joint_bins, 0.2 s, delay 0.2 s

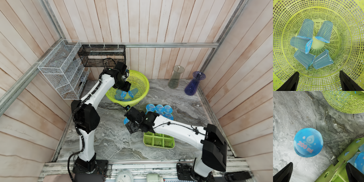R joints 62 103 80 -40 15 14, 244 55 126, 42 26 -87, 66 -74 10, 92. L joints -18 120 120 -67 0 0, 470 149 192, 39 -13 -91, -32 -95 0, 71. Camera -51 28 799, 63 4 -77, 6 -100 0

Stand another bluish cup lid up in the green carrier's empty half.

131 130 126 135 132 136 251 128 128 128 128 128 128 191
